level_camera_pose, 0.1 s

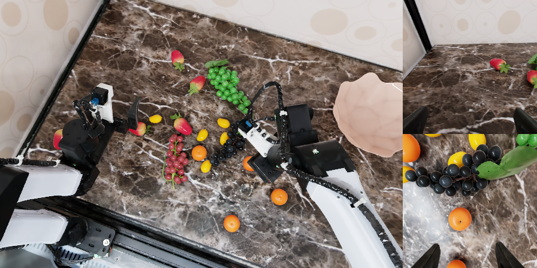R 157 647 132, -17 96 22, 72 -3 69, 63. L -219 641 295, 25 23 94, 96 7 -27, 94. Camera 748, 0 96 28, 100 0 0
R539662283483596522572497569063 L445660324525523594596507473094

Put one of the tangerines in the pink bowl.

R539662282483597519571499570062
